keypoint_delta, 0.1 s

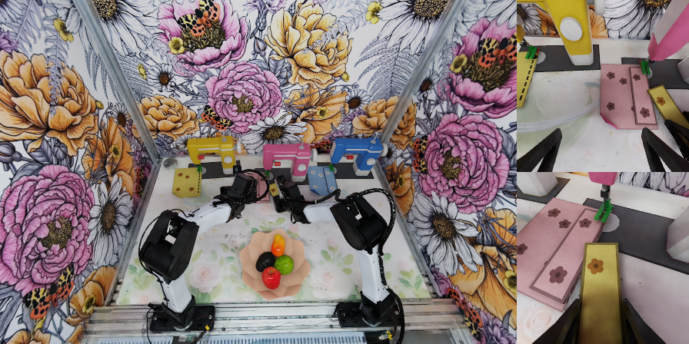R 99 890 601, -28 64 71, 93 0 37, 49. L -73 797 572, -1 64 77, 100 -3 4, 93. Camera 912, 0 76 65, 100 0 0

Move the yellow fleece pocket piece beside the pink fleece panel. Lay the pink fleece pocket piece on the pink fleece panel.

R497504502482492499514493511 L500500500504501500495501499
